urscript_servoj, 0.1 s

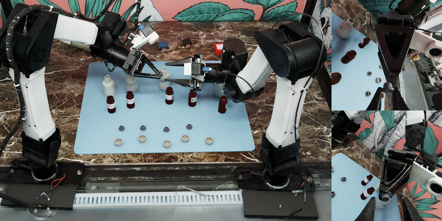R joints 25 96 27 69 -64 -45, 240 -18 169, 0 100 -1, 72 1 69, 40. L joints -24 97 60 -28 70 13, 240 19 161, -27 -91 -31, -67 -5 74, 17. Camera -576 -33 862, 69 2 -72, 3 -100 0
servoj([0.4396, 1.6820, 0.4716, 1.1970, -1.1239, -0.7804]) # right
rq_move(146) # right
servoj([-0.4137, 1.6877, 1.0402, -0.4929, 1.2189, 0.2314]) # left
rq_move(207) # left

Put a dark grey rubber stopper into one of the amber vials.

servoj([0.5514, 1.6629, 0.4242, 1.1858, -0.8174, -0.6537]) # right
rq_move(145) # right
servoj([-0.3265, 1.6329, 1.0795, -0.8002, 1.0704, 0.1063]) # left
rq_move(255) # left
